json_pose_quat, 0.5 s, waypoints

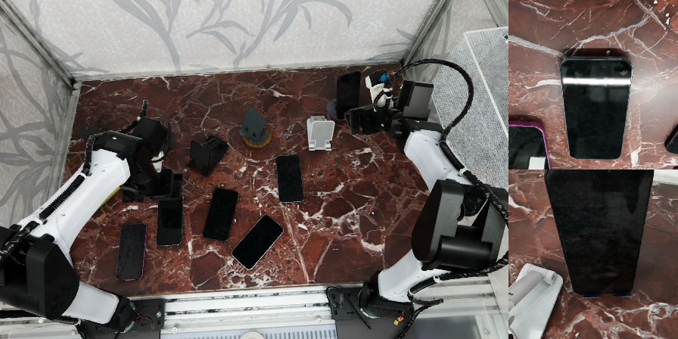R 480 -344 134, 71 22 -67, 25 -97 -5, 91. L 275 207 109, -5 1 -100, 1 -100 -2, 90. Camera 13 -34 864, 39 0 -92, -5 -100 -2
{"right": {"position": [0.480, -0.344, 0.134], "rotation": [0.073, -0.909, -0.106, -0.397], "gripper": 0.091}, "left": {"position": [0.275, 0.207, 0.109], "rotation": [0.008, -1.000, -0.004, 0.024], "gripper": 0.090}}

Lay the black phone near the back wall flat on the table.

{"right": {"position": [0.494, -0.347, 0.157], "rotation": [0.064, -0.889, -0.119, -0.438]}, "left": {"position": [0.275, 0.208, 0.109], "rotation": [0.008, -1.000, -0.004, 0.025], "gripper": 0.091}}
